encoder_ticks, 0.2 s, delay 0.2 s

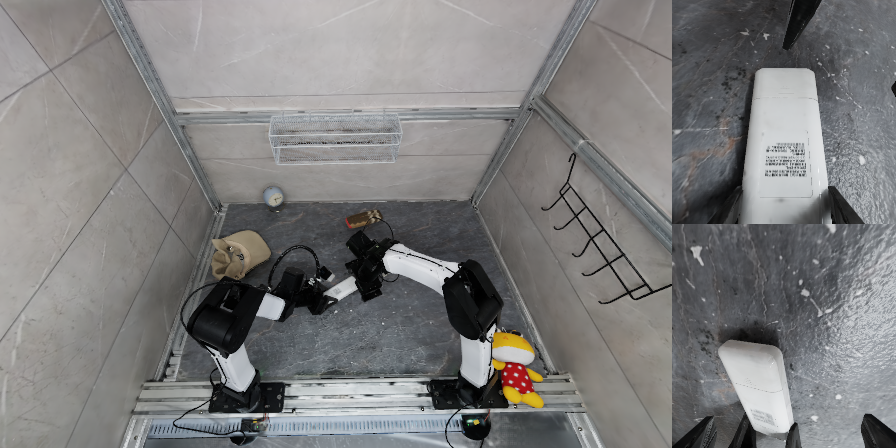R joints 40 114 84 -48 -8 105, 308 -18 67, 7 24 -97, -89 -42 -17, 91. L joints -22 102 30 26 35 15, 295 78 23, 31 -74 -59, -83 -52 22, 53. Camera -105 55 907, 63 0 -78, -1 -100 -1
2499,3346,3004,1500,1958,3237,91,1795,3208,2393,2348,2441,2216,53

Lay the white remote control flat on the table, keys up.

2443,3151,2771,1804,1914,3188,92,1799,3194,2380,2494,2486,1921,40
